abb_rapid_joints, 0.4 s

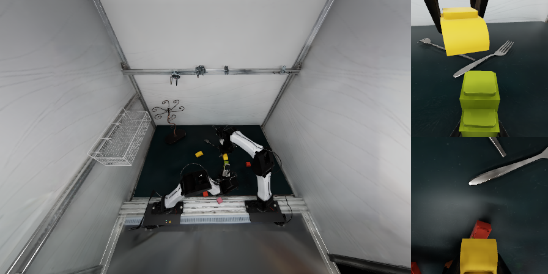R joints 32 118 107 -80 -1 22, 334 -92 125, -1 1 -100, 17 -98 -1, 31. L joints -77 127 60 34 -62 -30, 252 -101 44, 95 -17 -26, -17 -99 0, 31. Camera -133 65 886, 64 -1 -77, -2 -100 0
T_ROB_R: MoveAbsJ [31.9,118.0,107.4,-79.9,-0.6,22.4], vmax, fine, tool0;
T_ROB_R: g_MoveTo 31.1;
T_ROB_L: MoveAbsJ [-76.7,126.9,59.5,34.2,-62.5,-30.4], vmax, fine, tool0;
T_ROB_L: g_MoveTo 31.3;

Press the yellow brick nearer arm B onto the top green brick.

T_ROB_R: MoveAbsJ [31.9,107.2,94.7,-75.2,-0.8,38.8], vmax, fine, tool0;
T_ROB_R: g_MoveTo 0.0;
T_ROB_L: g_MoveTo 0.0;
